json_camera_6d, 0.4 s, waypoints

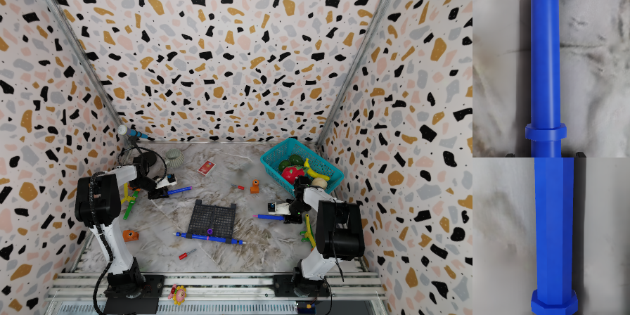R 225 277 911, -24 60 76, 9 -77 64, 37. L -346 176 989, 45 47 76, 29 73 -62, 37. Camera 889, 1 -64 -76
{"right": {"position": [0.225, 0.277, 0.911], "rotation": [-0.966, -0.223, -0.129, 0.092, -0.766, 0.636], "gripper": 0.037}, "left": {"position": [-0.346, 0.176, 0.989], "rotation": [0.845, -0.499, -0.190, 0.289, 0.728, -0.622], "gripper": 0.037}}

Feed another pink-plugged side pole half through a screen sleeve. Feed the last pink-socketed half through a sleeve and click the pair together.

{"right": {"position": [0.225, 0.277, 0.911], "rotation": [-0.966, -0.223, -0.129, 0.092, -0.767, 0.635], "gripper": 0.038}, "left": {"position": [-0.348, 0.177, 0.990], "rotation": [0.850, -0.494, -0.183, 0.290, 0.729, -0.620], "gripper": 0.038}}
